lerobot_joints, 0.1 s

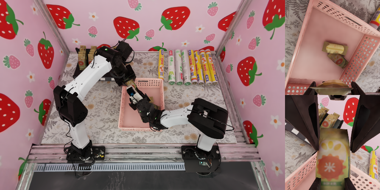R joints 66 99 43 45 43 -12, 291 45 169, 92 36 -15, 39 -86 33, 32. L joints -32 107 109 -76 9 -56, 327 72 206, 14 -27 -95, 37 -88 31, 48. Camera -167 -3 889, 51 1 -86, -1 -100 -1
{"right_j1.pos": 65.8, "right_j2.pos": 99.5, "right_j3.pos": 42.8, "right_j4.pos": 45.3, "right_j5.pos": 42.6, "right_j6.pos": -12.4, "right_grip.pos": 34, "left_j1.pos": -32.0, "left_j2.pos": 106.8, "left_j3.pos": 108.7, "left_j4.pos": -75.8, "left_j5.pos": 8.9, "left_j6.pos": -56.4, "left_grip.pos": 51}

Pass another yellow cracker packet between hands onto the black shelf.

{"right_j1.pos": 65.8, "right_j2.pos": 99.5, "right_j3.pos": 42.8, "right_j4.pos": 45.3, "right_j5.pos": 42.6, "right_j6.pos": -12.4, "right_grip.pos": 31, "left_j1.pos": -32.1, "left_j2.pos": 106.9, "left_j3.pos": 107.4, "left_j4.pos": -74.7, "left_j5.pos": 8.5, "left_j6.pos": -56.4, "left_grip.pos": 45}
